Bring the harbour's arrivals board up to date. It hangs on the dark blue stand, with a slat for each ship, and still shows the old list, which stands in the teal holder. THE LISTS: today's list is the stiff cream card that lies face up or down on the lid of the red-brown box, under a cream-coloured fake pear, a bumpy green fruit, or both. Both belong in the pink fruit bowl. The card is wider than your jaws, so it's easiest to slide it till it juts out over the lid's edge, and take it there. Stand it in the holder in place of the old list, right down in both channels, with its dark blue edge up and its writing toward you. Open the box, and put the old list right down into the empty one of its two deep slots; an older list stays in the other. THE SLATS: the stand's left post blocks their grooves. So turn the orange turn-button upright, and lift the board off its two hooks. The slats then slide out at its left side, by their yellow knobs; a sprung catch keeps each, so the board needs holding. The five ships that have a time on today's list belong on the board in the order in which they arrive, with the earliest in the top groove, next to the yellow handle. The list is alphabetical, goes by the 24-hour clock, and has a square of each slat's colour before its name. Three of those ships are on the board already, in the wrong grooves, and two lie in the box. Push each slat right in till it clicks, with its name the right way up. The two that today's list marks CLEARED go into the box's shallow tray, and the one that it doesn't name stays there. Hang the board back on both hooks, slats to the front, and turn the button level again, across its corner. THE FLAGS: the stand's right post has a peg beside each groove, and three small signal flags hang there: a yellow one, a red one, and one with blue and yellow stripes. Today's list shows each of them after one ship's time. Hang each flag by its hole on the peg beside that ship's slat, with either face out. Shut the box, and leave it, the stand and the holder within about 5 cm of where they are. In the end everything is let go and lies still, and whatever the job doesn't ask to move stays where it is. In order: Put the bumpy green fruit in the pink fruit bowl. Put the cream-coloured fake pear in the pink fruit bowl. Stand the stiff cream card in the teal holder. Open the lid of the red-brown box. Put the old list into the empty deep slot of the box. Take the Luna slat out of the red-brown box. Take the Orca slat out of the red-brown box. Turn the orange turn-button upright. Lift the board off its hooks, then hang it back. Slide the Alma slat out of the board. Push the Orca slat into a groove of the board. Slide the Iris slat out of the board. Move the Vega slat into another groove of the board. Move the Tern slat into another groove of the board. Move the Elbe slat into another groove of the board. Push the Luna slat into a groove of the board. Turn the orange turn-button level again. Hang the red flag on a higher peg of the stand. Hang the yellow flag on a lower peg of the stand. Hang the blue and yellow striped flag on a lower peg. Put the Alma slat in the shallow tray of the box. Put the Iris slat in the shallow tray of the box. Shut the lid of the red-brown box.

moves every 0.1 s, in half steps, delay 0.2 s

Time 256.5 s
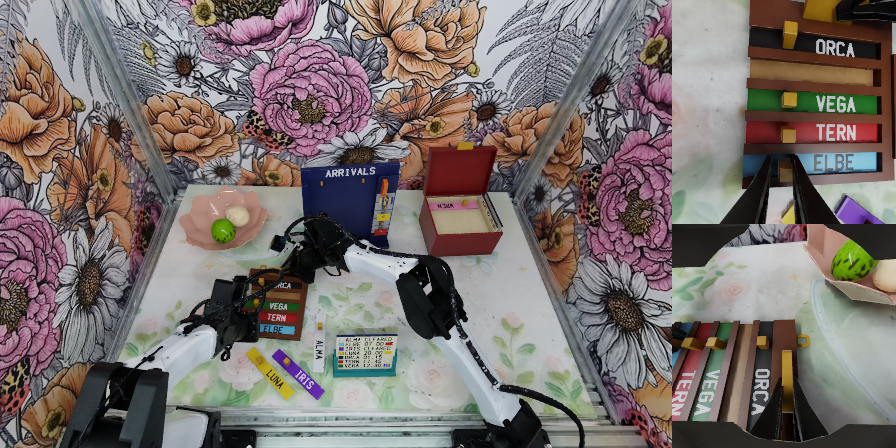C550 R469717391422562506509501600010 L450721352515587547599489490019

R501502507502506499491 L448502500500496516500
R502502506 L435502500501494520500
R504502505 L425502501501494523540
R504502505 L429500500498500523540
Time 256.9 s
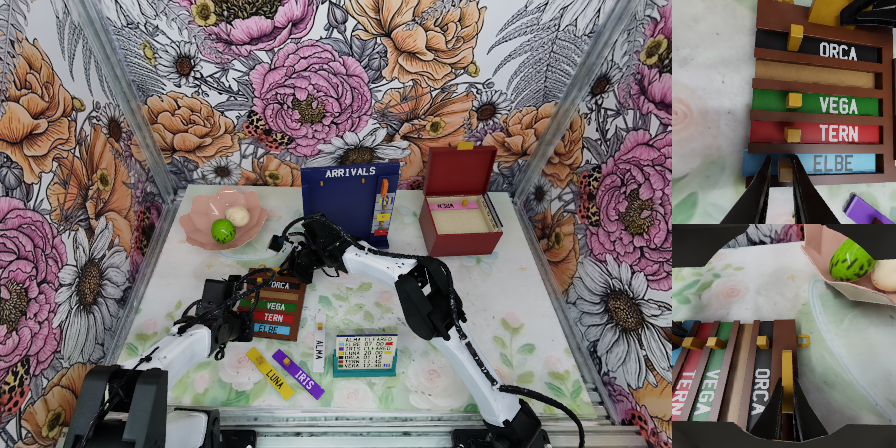C550 R468717391422562508511502599010 L446721352514587548599489491019

R504502505 L429500500498504520540
R503502503 L428500501497504515534
R503502503 L424500504496506514525
R503502503 L427498507498508513509
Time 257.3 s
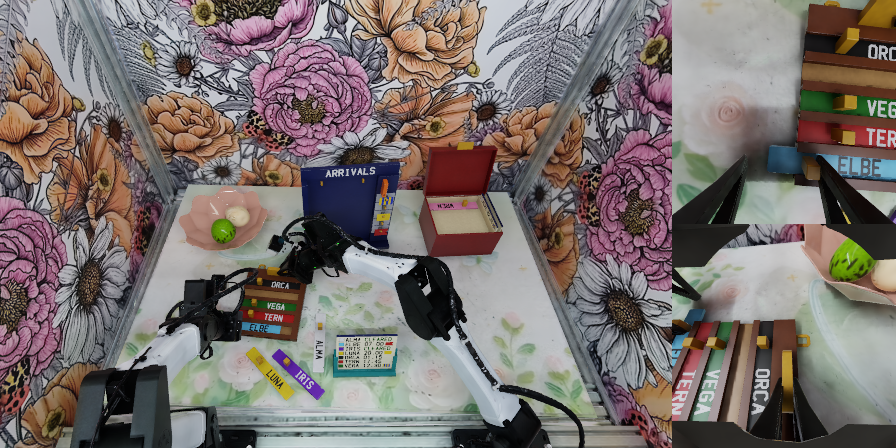C550 R468717391422562508511502599010 L434721352504587549600498495074

R504502505 L440496509499510511500
R504502505 L451496507499508511500
R503502503 L471496509499508508500
R503502503 L481496508499506508500
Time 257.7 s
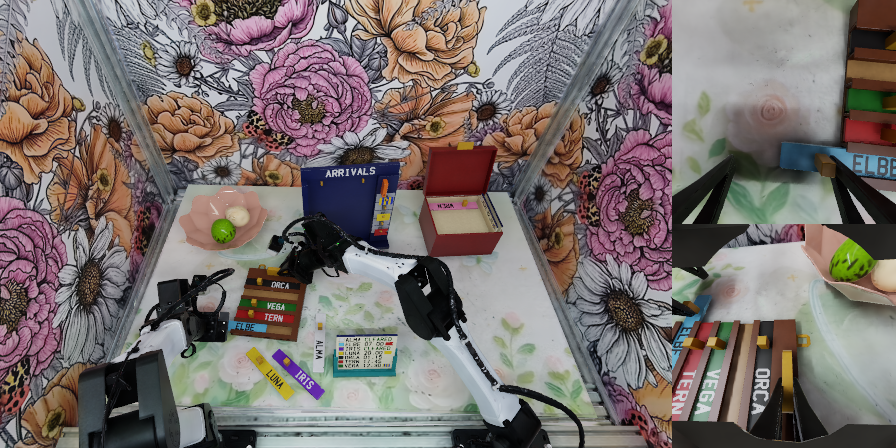C550 R468717391422562508511501599010 L423722352501587549600502495090

R503502503 L485496507498504507500
R504502505 L487496506498500507500
R503502503 L487496506498500507500
R503502503 L485496504498498507500
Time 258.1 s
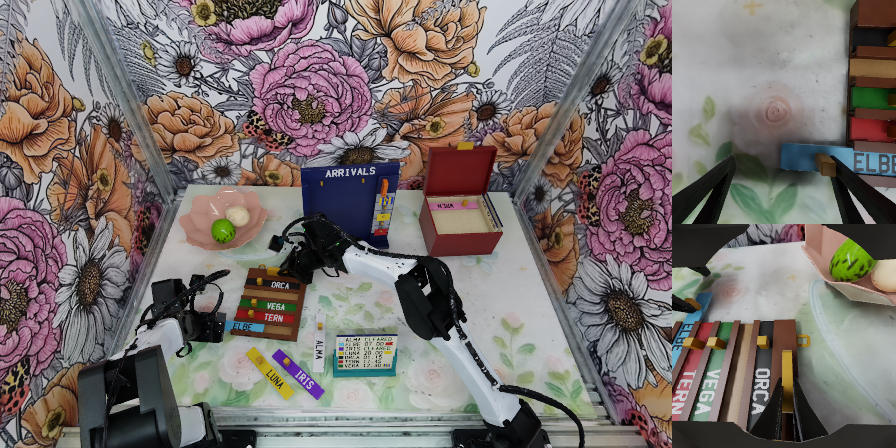C550 R468717391422562508511501599010 L422721353502587549600502492091

R503502503 L487496503498498504460
R504502505 L488498502498498504460
R504502505 L497498500498498501460
R504502505 L504500502499500498460
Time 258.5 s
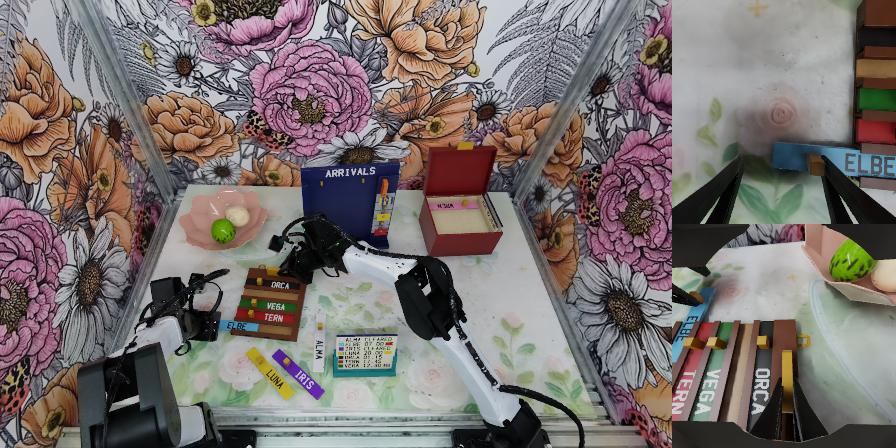C550 R468717391422562508511501599010 L420721353499587549600505492063

R503502503 L503500500500500500460
R503502503 L504498502502500499475
R503502503 L506498500500502497488
R503502503 L506498500500502497489
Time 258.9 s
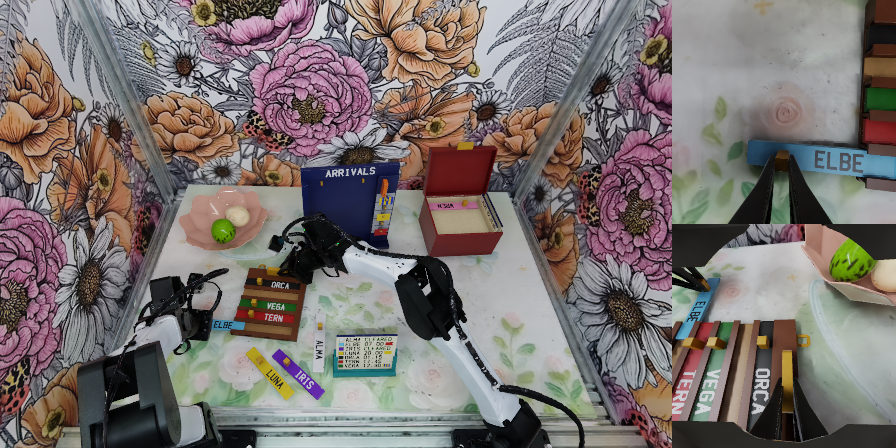C550 R468717391422562508511501599010 L419721353498588548600506493012

R503502503 L506498500502500499489
R503502503 L506500500
R504502505
R504502505
R503502503
R503502503
R503502503
R504502505
R504502505
R503502503
R503502503
R503502503
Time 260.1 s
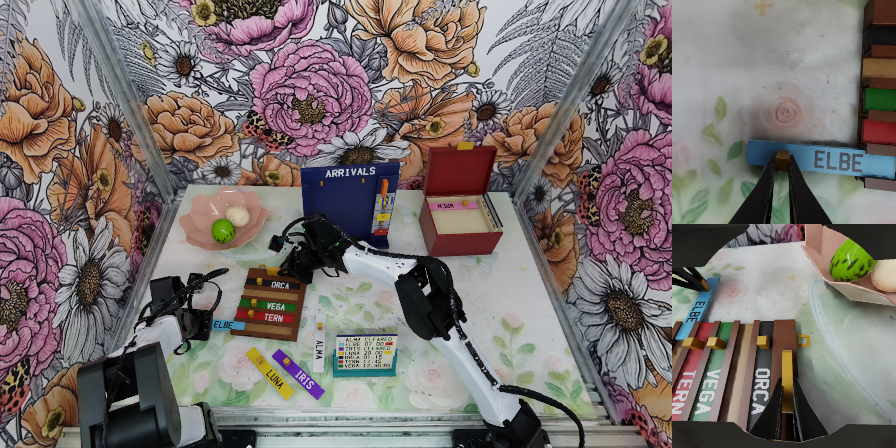C550 R468717391422562508511501599010 L419721353498588548600506493012

R504502505
R503502503
R503502503 L501500504499504496519
R503502503 L504500507499504493519
R504502505 L506500510499506490516
R504502505 L506500513499508490500
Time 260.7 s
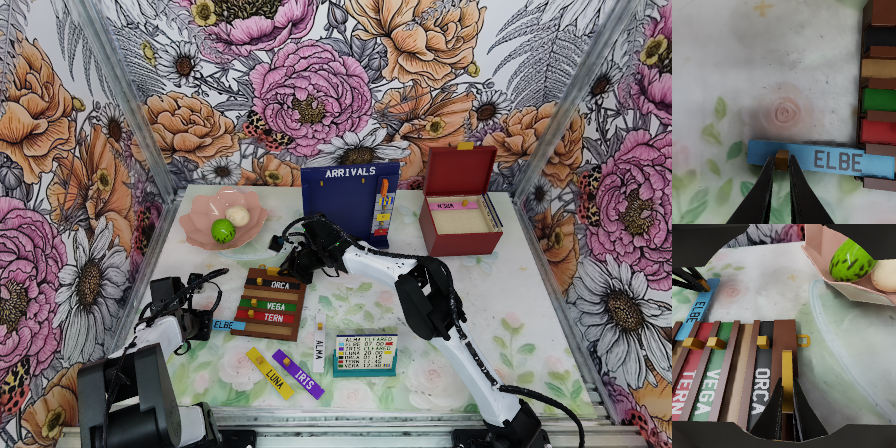C550 R468717391422562508511501599010 L419721353499588548600505493021

R504502505 L502496514499506493500
R503502503 L496494514500506497500
R503502503 L495492512
R503502503 L494494508
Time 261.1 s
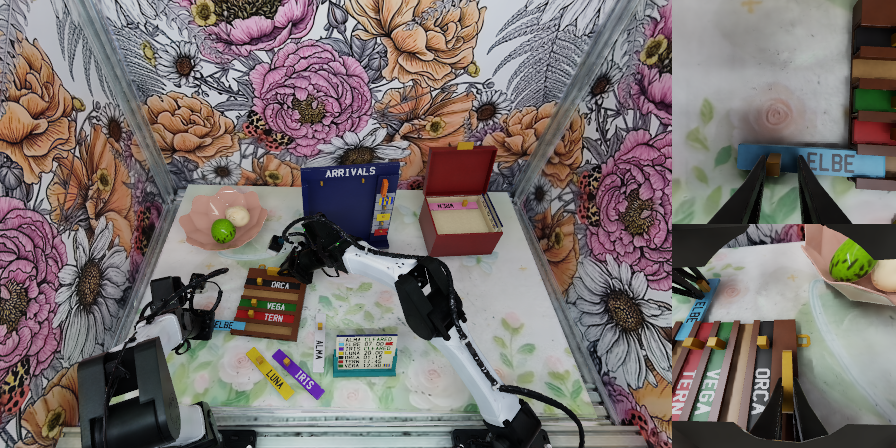C550 R468717391422562508511501599010 L421722354504588548600501491029

R503502503 L494496508
R503502503 L492496506
R504502505 L495496504
R504502505
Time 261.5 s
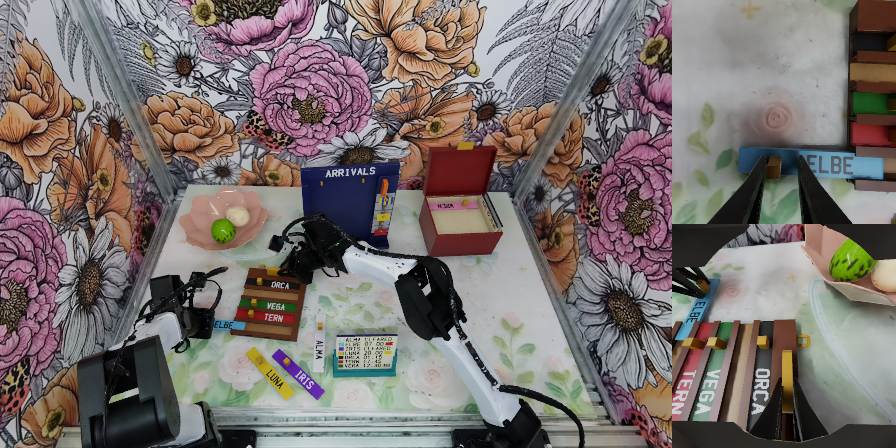C550 R468717391422562508511501599010 L421721355504587548599501490029

R504502505
R503502503 L502504496
R503502503 L500502497
R503502503
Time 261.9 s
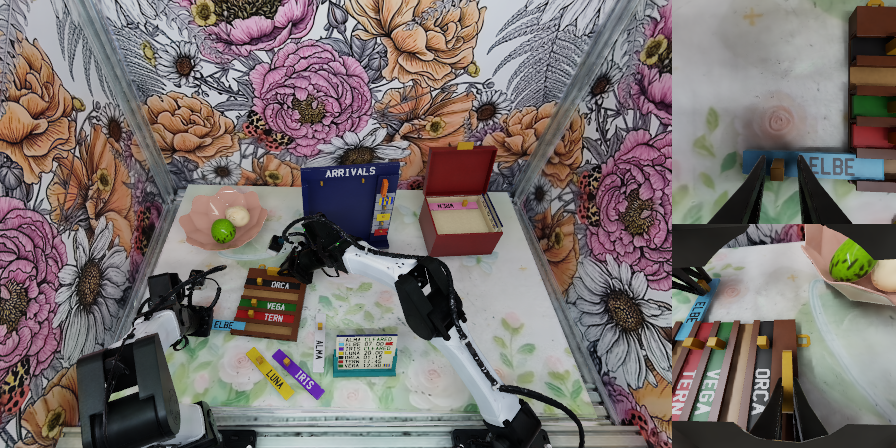C550 R468717391422562508511501599010 L421721355505587548599501489029

R503502503
R503502503
R503502503
R504502505
